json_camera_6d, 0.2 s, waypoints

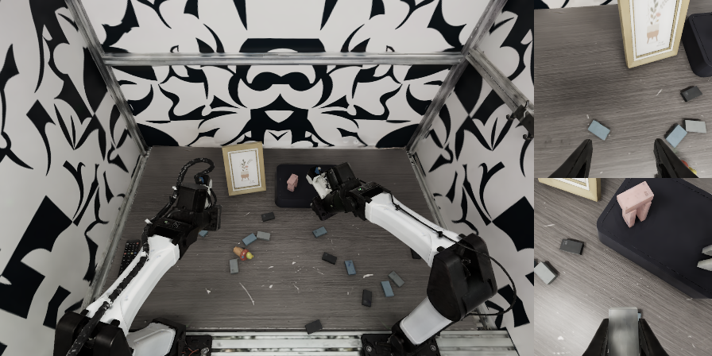R 160 87 899, -30 17 94, 85 -40 34, 23. L -174 99 850, 7 -9 99, 99 9 -6, 55. Camera 900, 1 -62 -79
{"right": {"position": [0.160, 0.087, 0.899], "rotation": [-0.433, -0.901, 0.030, 0.851, -0.398, 0.344], "gripper": 0.023}, "left": {"position": [-0.174, 0.099, 0.850], "rotation": [0.085, -0.992, -0.095, 0.994, 0.091, -0.063], "gripper": 0.055}}

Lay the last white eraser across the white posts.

{"right": {"position": [0.196, 0.064, 0.919], "rotation": [-0.304, -0.950, 0.076, 0.932, -0.279, 0.232], "gripper": 0.012}, "left": {"position": [-0.201, 0.116, 0.836], "rotation": [0.061, -0.993, -0.105, 0.997, 0.065, -0.042], "gripper": 0.056}}
